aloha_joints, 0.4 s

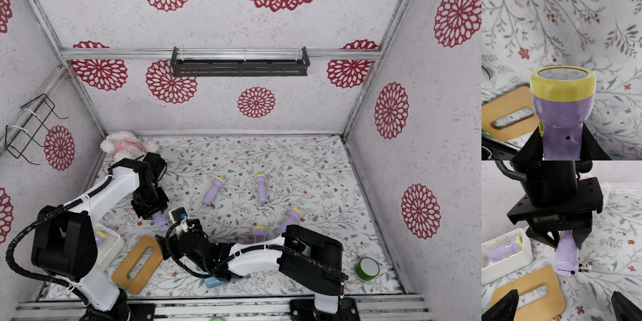R joints 72 105 55 27 23 26, 213 156 131, 64 69 -35, 64 -72 -25, 90. L joints -15 98 74 -68 0 -50, 290 227 98, 0 0 -100, 56 -83 0, 36. Camera -139 -42 887, 64 -2 -77, -3 -100 1
[-0.256, 1.703, 1.300, -1.181, 0.004, -0.864, 0.38, 1.264, 1.839, 0.965, 0.472, 0.407, 0.449, 0.96]

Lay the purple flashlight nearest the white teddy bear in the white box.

[-0.238, 1.686, 1.312, -1.227, 0.015, -1.033, 0.19, 1.264, 1.839, 0.965, 0.472, 0.407, 0.449, 0.96]
